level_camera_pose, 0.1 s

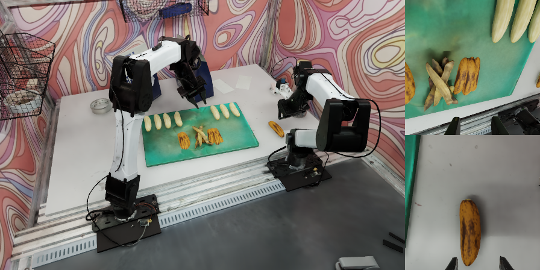R 320 615 789, -11 91 40, 94 -3 34, 39. L -13 559 796, 38 93 3, 86 -36 35, 30. Camera 709, -1 67 74, 100 1 0
R580654447489591540594497534039 L497640449538593503586464535030

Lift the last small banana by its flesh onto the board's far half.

R579654446485591538593500537040 L498639449545589495584460536031
